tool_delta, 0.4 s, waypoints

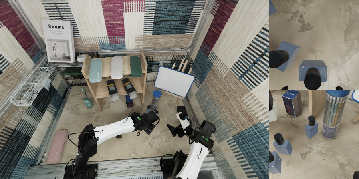R 248 691 308, -53 41 74, 82 0 58, 92. L 95 769 313, 31 90 31, 72 -1 -69, 50. Camera 900, 0 77 64, 100 0 0

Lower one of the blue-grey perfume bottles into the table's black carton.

R500500500500500500501 L493502531500497501501
